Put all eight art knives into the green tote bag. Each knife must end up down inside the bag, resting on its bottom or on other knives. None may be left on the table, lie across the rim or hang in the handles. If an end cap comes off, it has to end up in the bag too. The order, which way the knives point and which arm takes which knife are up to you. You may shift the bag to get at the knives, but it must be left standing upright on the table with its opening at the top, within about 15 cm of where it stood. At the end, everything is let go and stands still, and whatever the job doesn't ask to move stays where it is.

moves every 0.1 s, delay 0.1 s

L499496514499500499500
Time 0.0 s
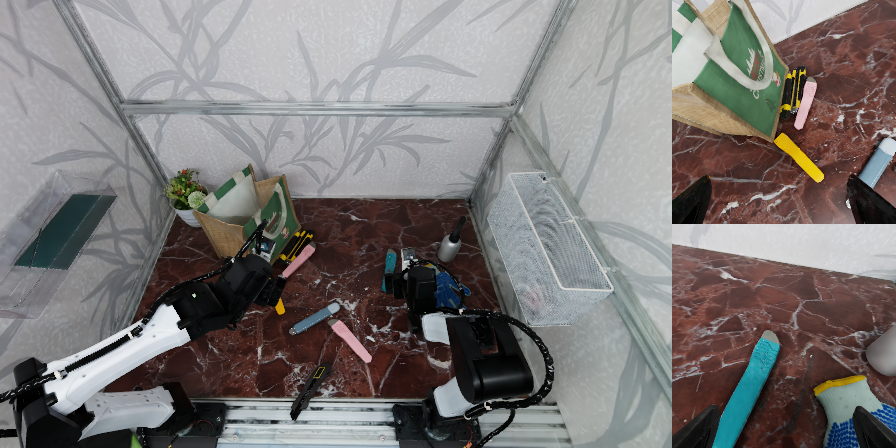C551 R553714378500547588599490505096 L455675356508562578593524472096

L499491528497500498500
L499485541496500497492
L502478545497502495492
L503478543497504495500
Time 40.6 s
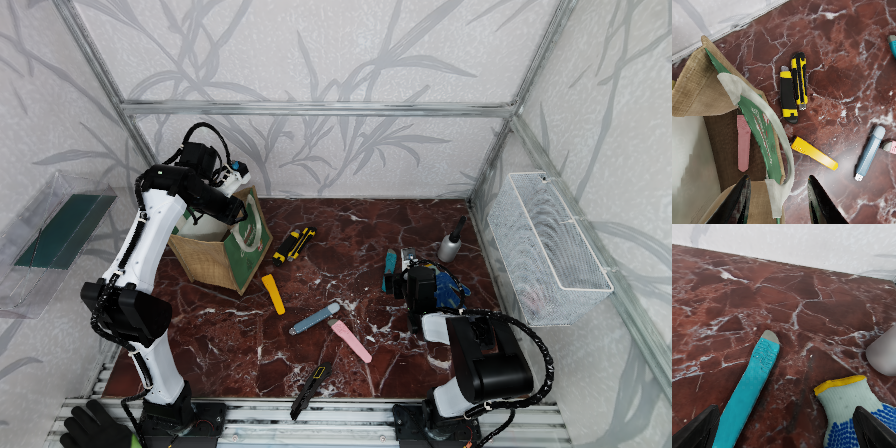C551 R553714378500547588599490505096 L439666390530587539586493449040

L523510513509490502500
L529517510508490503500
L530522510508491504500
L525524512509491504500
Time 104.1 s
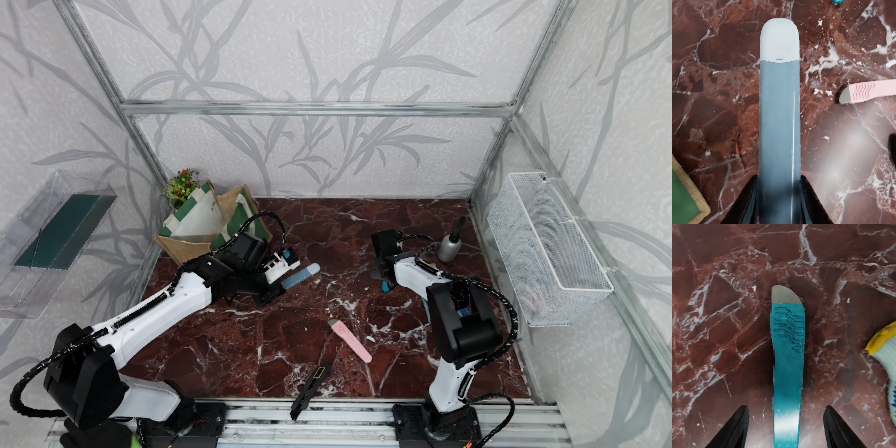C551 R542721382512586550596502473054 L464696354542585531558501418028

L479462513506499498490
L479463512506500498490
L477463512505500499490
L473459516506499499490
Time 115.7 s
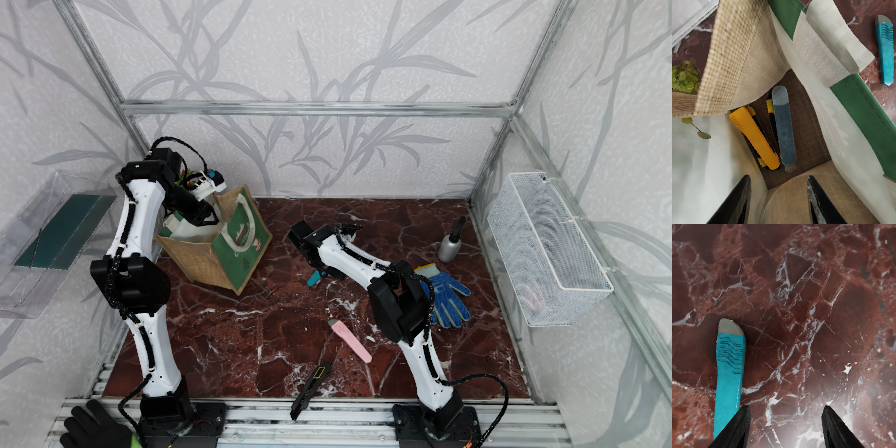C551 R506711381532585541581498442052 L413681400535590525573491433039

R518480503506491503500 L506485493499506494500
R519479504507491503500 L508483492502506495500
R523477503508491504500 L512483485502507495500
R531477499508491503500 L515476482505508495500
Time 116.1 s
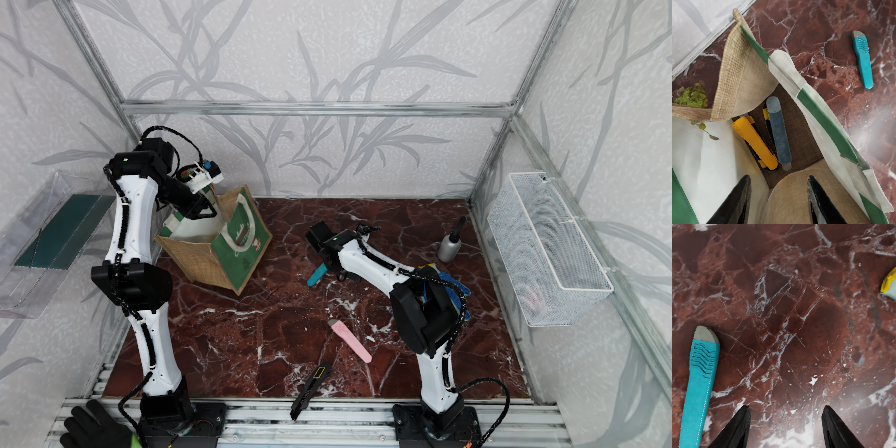C551 R516708377530584544585496448052 L415672398539588528569492428039

R534474499508490504506 L523472475507511496500
R531474500508489505506 L530470470510514496500
R530477499508488505500 L534474471511517497500
R529480498507488504500 L537485475512518498500
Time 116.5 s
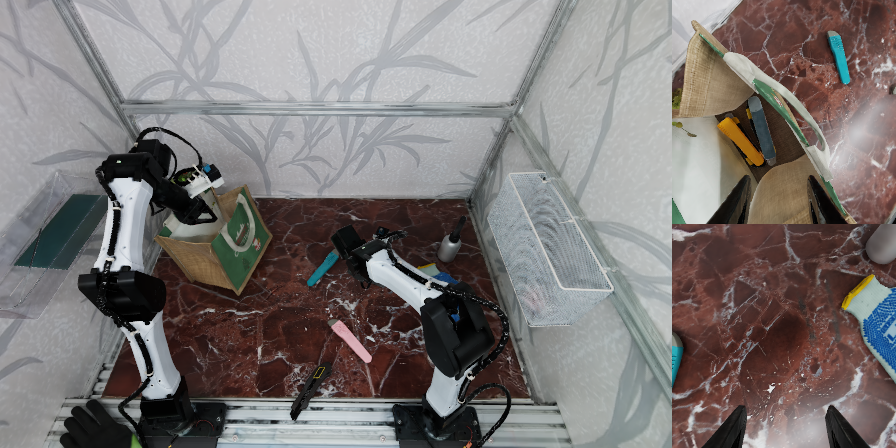C551 R530704372529583548588496453058 L420666389543586526562492422039

R529481498507487504500 L536495479512519498500
R528481499507487504500 L534503479511519499500
R529481499508486504500 L532505482512519499500
R528481499508486504500 L530507483513519499500
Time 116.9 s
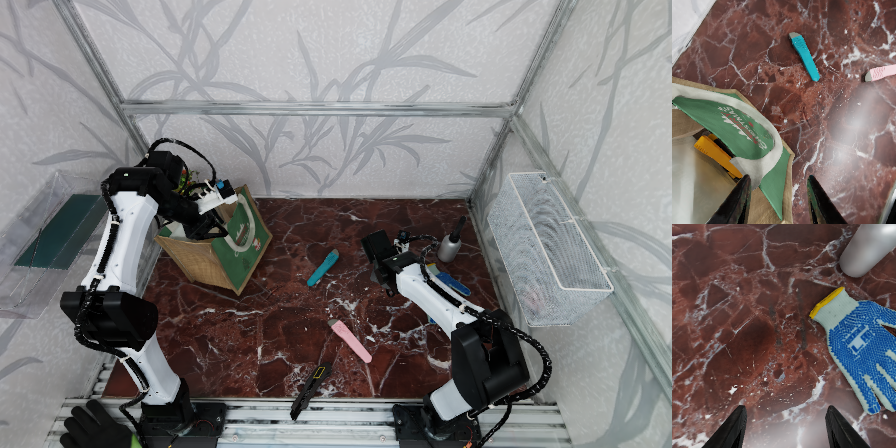C551 R544702368526582551592496460058 L431666377548585522547496412039

R528481498508485504500 L529509483512518499500
R527481499508485504500 L528512483512518498500
R528481499509484504500 L528514483513519498500
R527481499509484503500 L526515483513519498500
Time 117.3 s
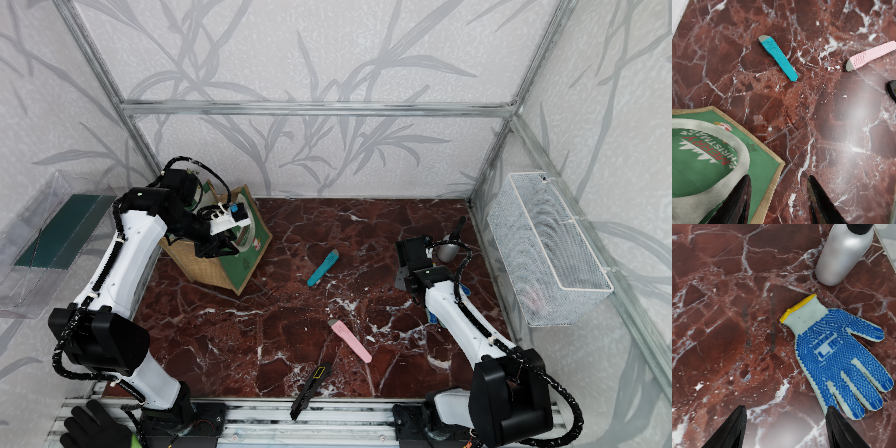C551 R558700363522581554594497466058 L439671367551584518531502405039

R526481499509483503500 L526516483513519498507
R525481500509483503500 L527517483514519498507
R522481500510483502500 L526517484513518498500
R509483505509485502500 L527518485514518497500
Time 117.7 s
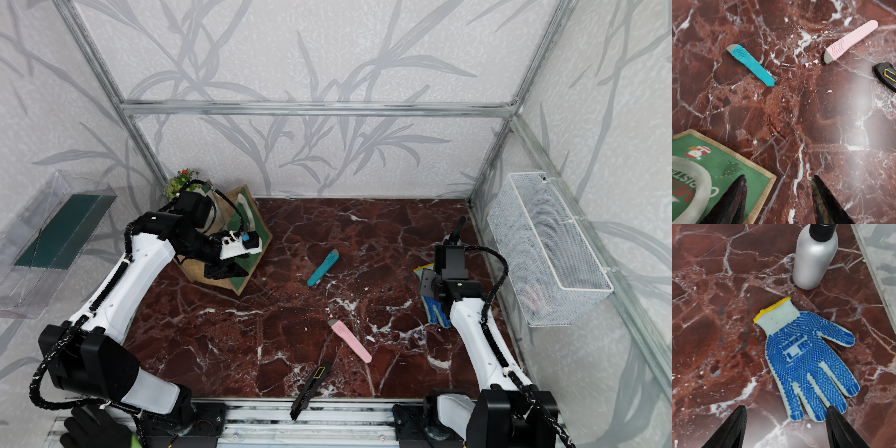C551 R571698358517580557596499472058 L446679357553584515513509401046

R497485509509486502500 L527518486514518497500
R490486512508489502500 L527519486514517496500
R491486512508492502500 L529519487514517496508
R492486512508494502500 L530520488514517495508
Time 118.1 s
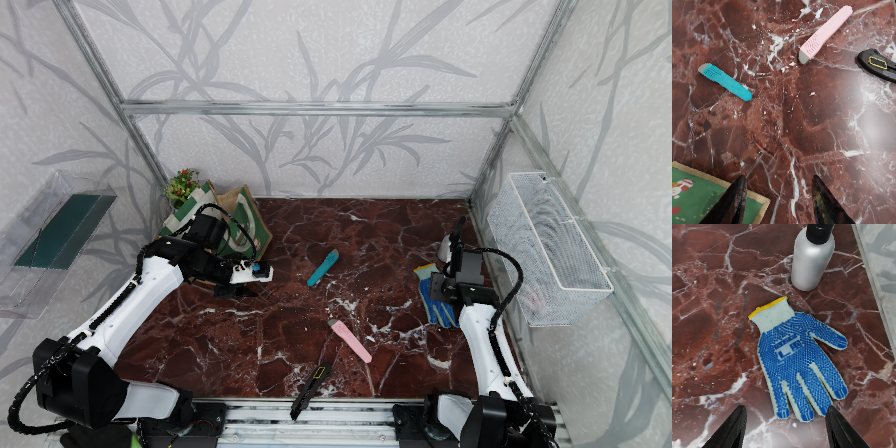C551 R574697357513580558598499479058 L452688348555583512495517402048

R494486511508495502500 L530519490513517495500
R495487510508496501500 L531520491513517495505
R497488508507497501500 L532520491512517495505
R499492505504499500500 L533520490512517494500
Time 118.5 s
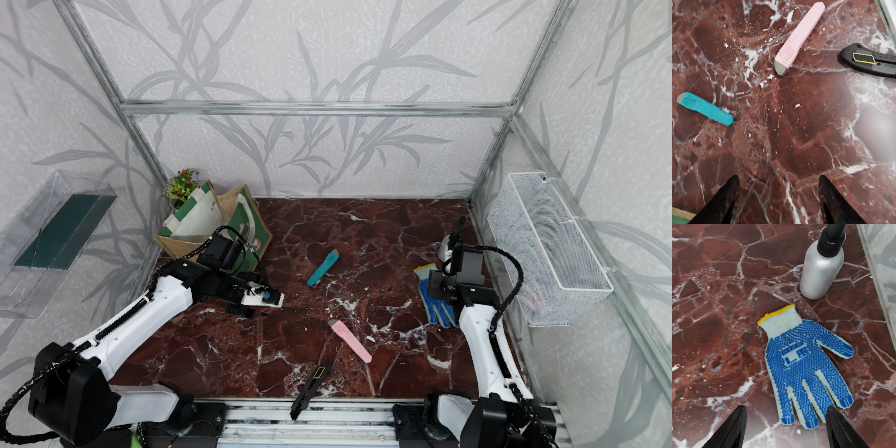C551 R572695359509578563599501484058 L460697340558581509479525406057

R500497502 L536520491509517495500
L538519493508517496500
L540520494506517497500
L529517498503512498500
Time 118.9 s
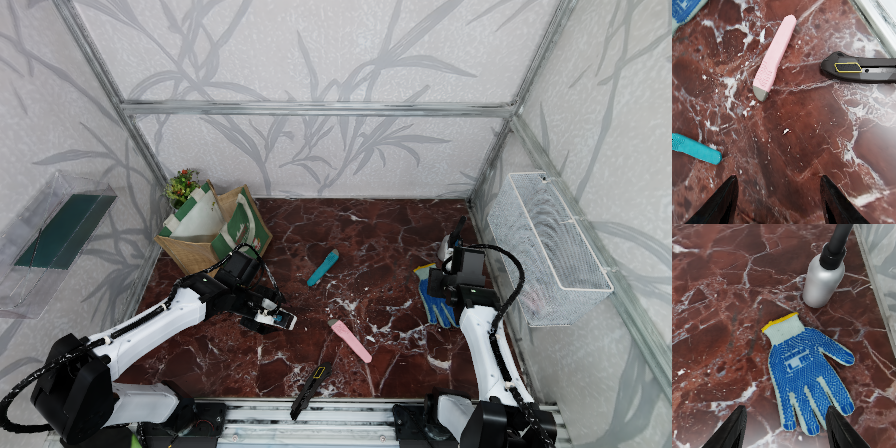C551 R572694360508576565599502485058 L470704334560580503463531413058

L530518502499512501500
L535516506496514503500
L537514508496513503500
L540510511493515504500
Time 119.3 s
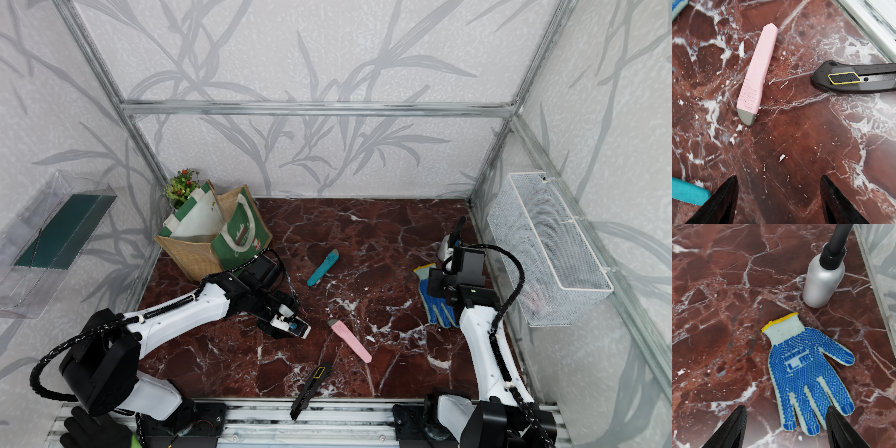C551 R572694360508576565599502485058 L478711333557582493450527418058

L538509512490515507500
L530507511491512506500
L526508506489512507500
L519509500487511509500
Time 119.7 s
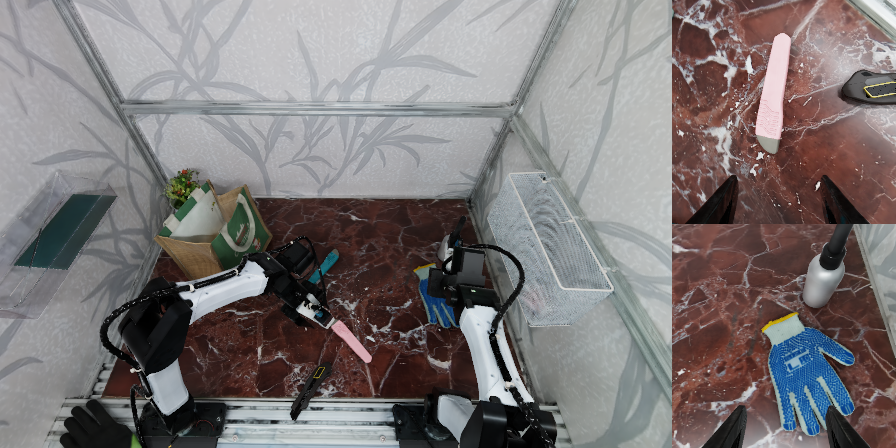C551 R572694360508576565599502485058 L490713339550585482439520423058

L522508503487511509500
L515509499489508507500
L507513492490506506500
L504514489491505505500
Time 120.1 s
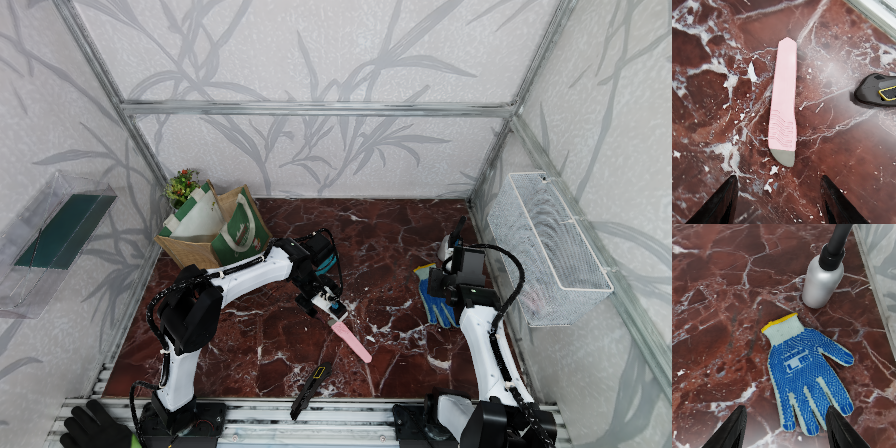C551 R572693360509576565599502485058 L497715342542586472431510428058

L508515492493504504500
L510515495494503502500
L509514496495503502500
L508513498495502502500
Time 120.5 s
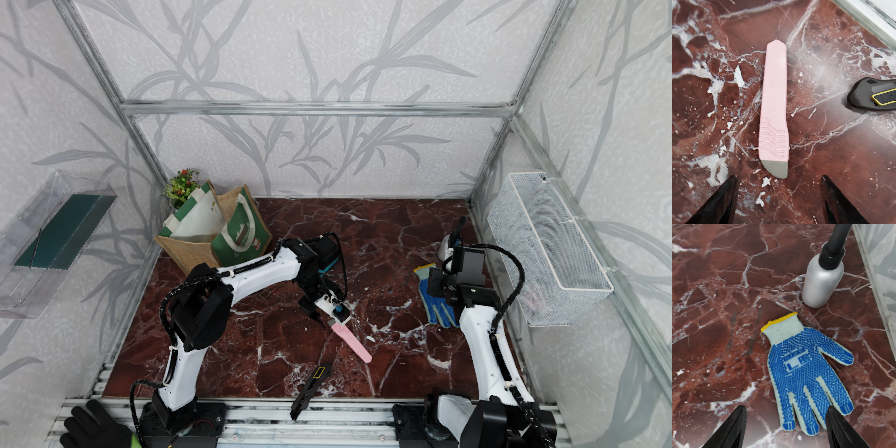C551 R572694360509576565599502485058 L498717340537587467429504430058

L509513498495502502500
L509513497495502502500
L507512497496502501500
L505510497496501501500
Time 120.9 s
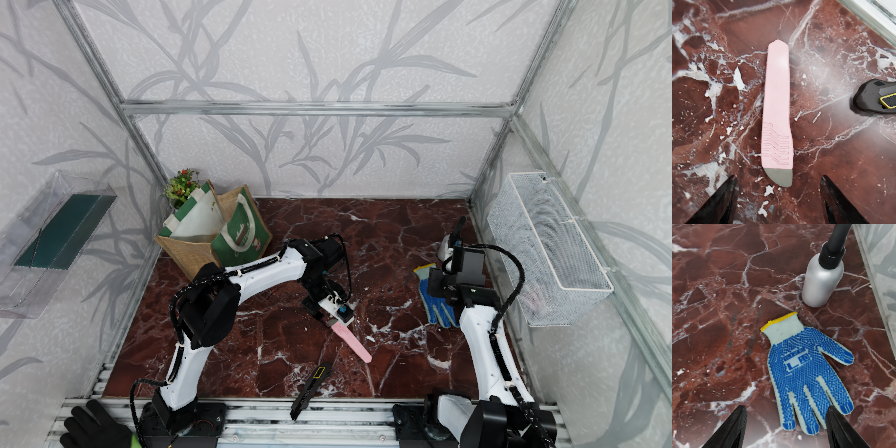C551 R572694360509576564599502485058 L500719340536587466428502431058

L503508498496501501500
L503507498497501500500
L503508498497501500500
L503508498497501500500
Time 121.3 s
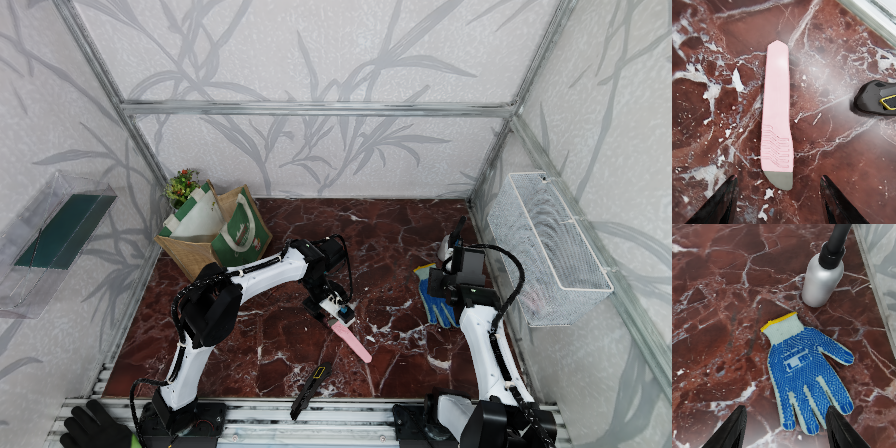C551 R572694360509576564599502485058 L500720340535587465428502431058

L503507498497501500500
L503504498
L502499499
L501497499
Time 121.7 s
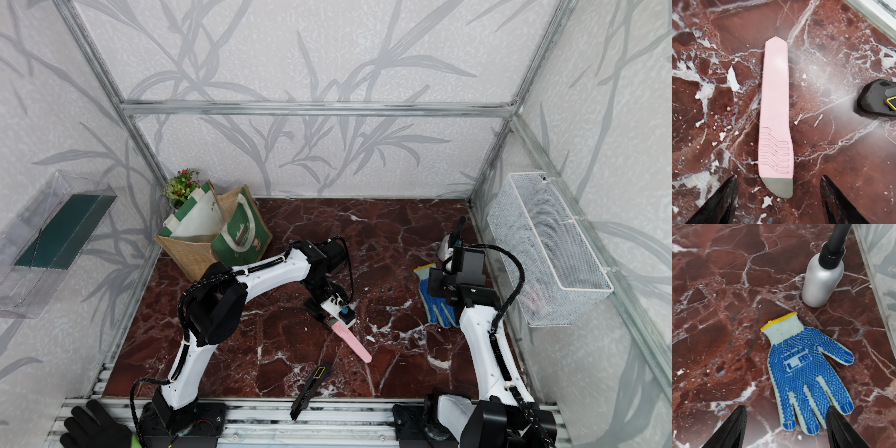C551 R572694360509576564599502485058 L501722339534586463427500431058

L500498499
hold
hold
hold
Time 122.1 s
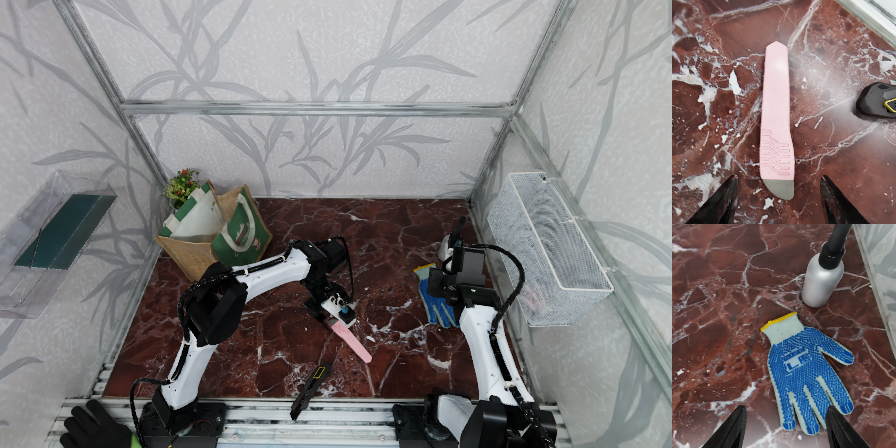C551 R572694360509576564599502485058 L501722339535586463427500432058

L506511498
L513522495499500501500
L514528495
L511531497
L506523502
L503516504
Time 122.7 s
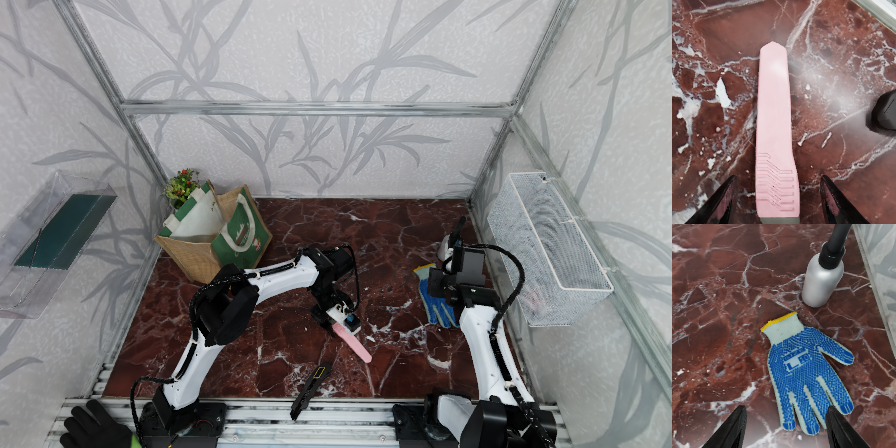C551 R572694360509576564599502485058 L505729337533586461425498434058

L501512503499498500482
L499511501499498501482
L498509501499498501490
L499507502
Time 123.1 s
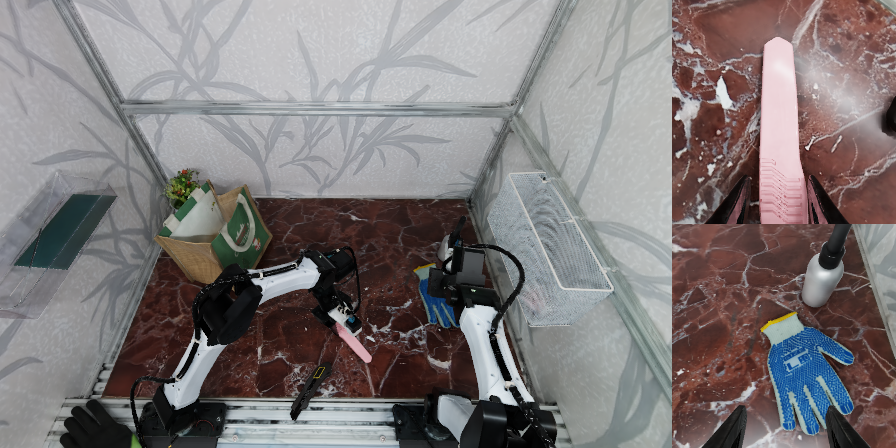C551 R572694360509576564599502485058 L505731337534586461425499434041

L499506501
L498506501
L498506500499498501483
L498505501499498501483
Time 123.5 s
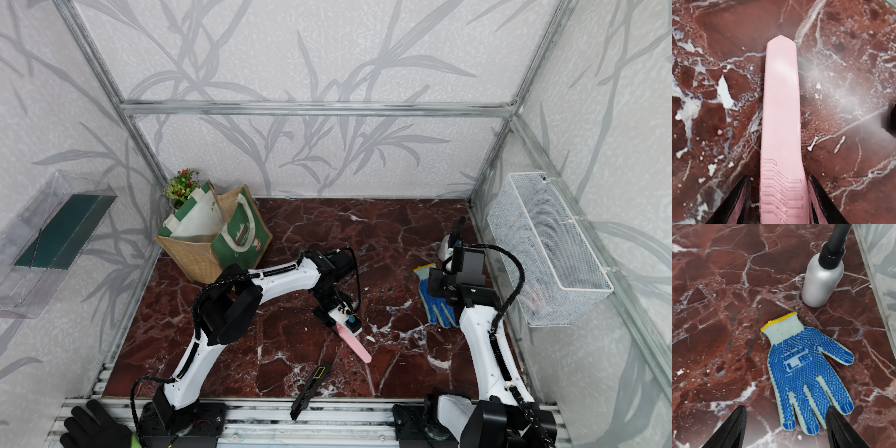C551 R572694360509576564599502485058 L506731337534586461425499433037

L499503501499499501491
L498503501500499501491
L498503501500500501491
L498487501
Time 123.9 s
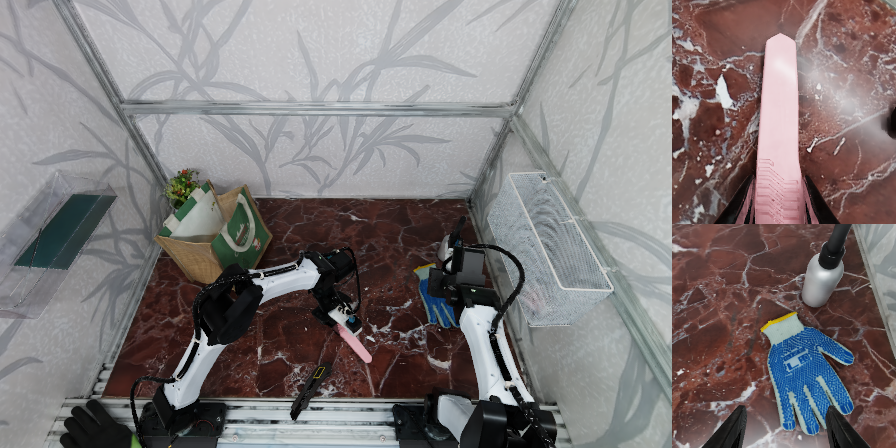C551 R572694360509576564599502485058 L506731337535585461426499432033

L498471501
L492449504500496501490
L488429509501491499490
L477421515501484498490
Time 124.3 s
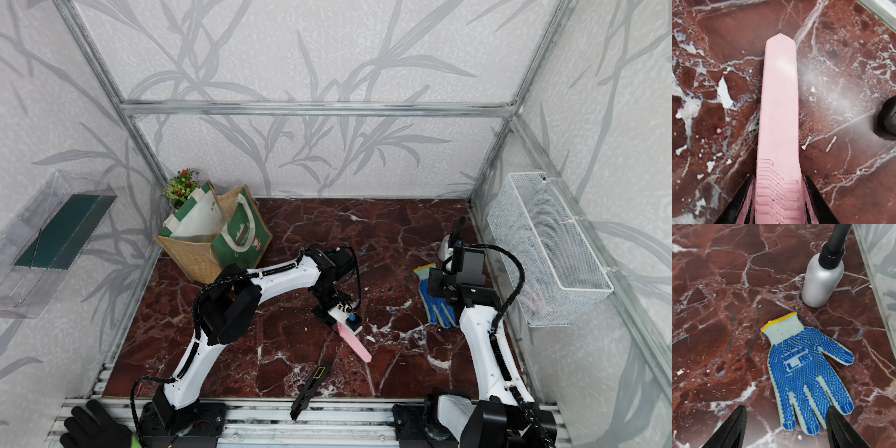C551 R572694360509576564599502485058 L505728337533585459427495431033

L482431512502487497490
L479435513502483496490
L476446511500481497490
L470448512499477497490
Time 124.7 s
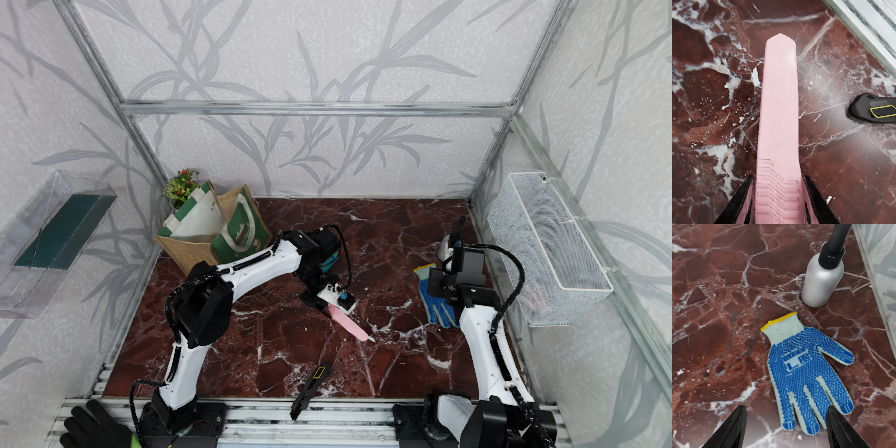C551 R572694360509576564599502485058 L498712343540585466440497420033

L466447516500474496490
L466447517501473495490
L469450516501474495490
L471453517502474494490
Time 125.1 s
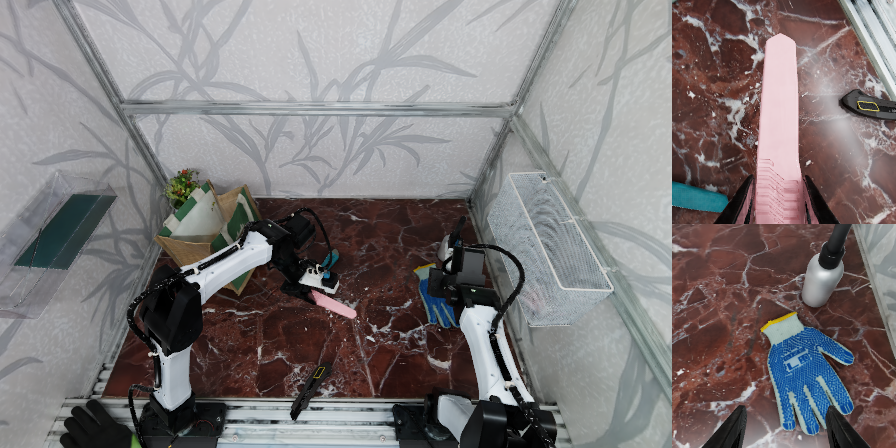C551 R572694360509576564599502485058 L487701349548585477463495407033

L471456517503474495490
L469458517503473495490
L469457518504473495490
L468458519505473496490
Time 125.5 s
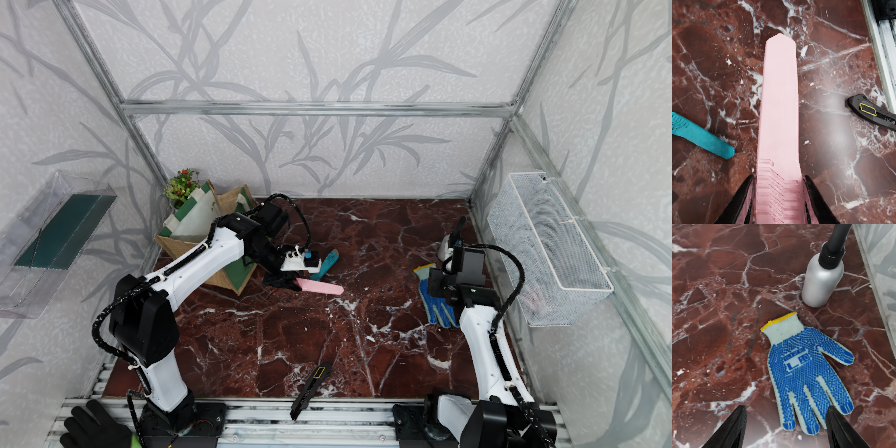C551 R572694360509576564599502485058 L477692354554583489490494401033

L467459520505473497490
L466461520506473498490
L465462520506472499490
L464463520506472500490
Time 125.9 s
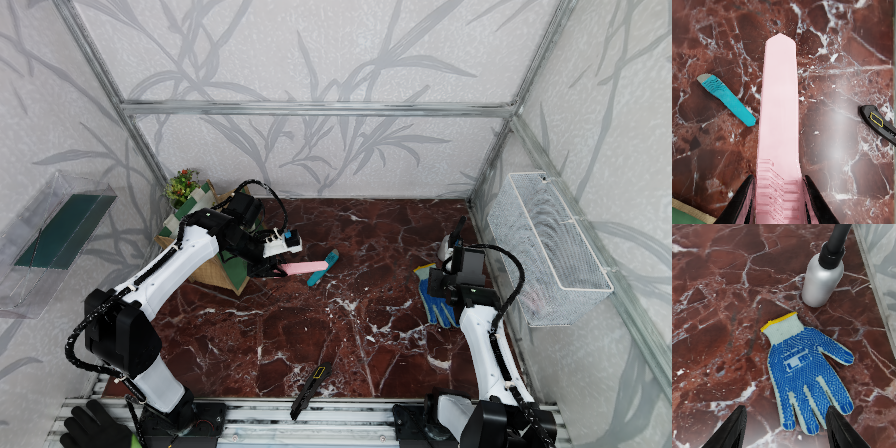C551 R572694360509576564599502485058 L467684361557582505518493402033

L464463520506472500490
L463462520506472501490
L462460520507472501490
L462456520508471501490
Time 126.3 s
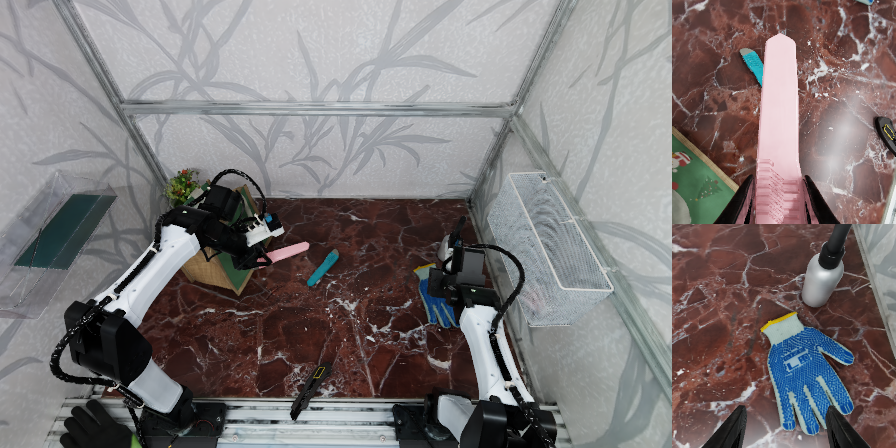C551 R572694360509576564599502485058 L456680367552583518544492411033

L461455519508471502490
L460456518507471502490
L459458517506471503490
L458460515505471504490
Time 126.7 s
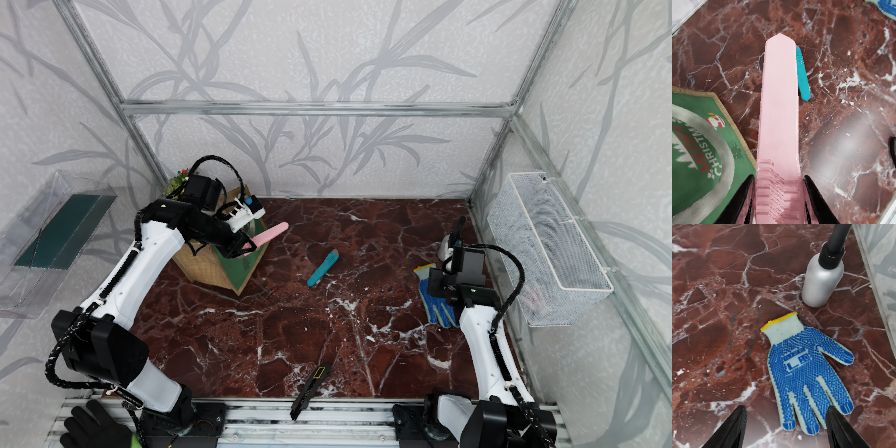C551 R572694360509576564599502485058 L445673373543584532567493427033

L458464514504471504490
L459469513503472505490
L469478510502479504490
L472483509501481504490
